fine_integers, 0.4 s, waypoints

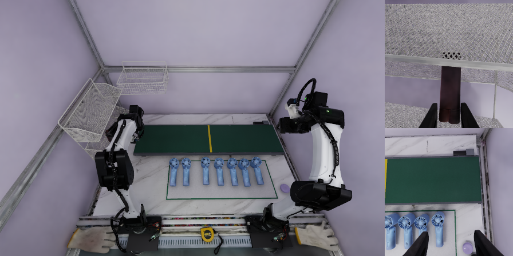R 345 -377 324, 52 -1 -86, -1 -100 0, 55. L 382 482 240, 8 91 -41, -100 7 -3, 23. Camera -118 64 894, 63 -1 -78, -1 -100 1
34538,-37693,32410,30226,-79,8403,5509,38175,48173,24047,-14560,15384,9123,2307

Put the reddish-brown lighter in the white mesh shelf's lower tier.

34537,-37691,32398,30219,-82,8391,5592,39056,49891,20959,-15584,16547,8552,996
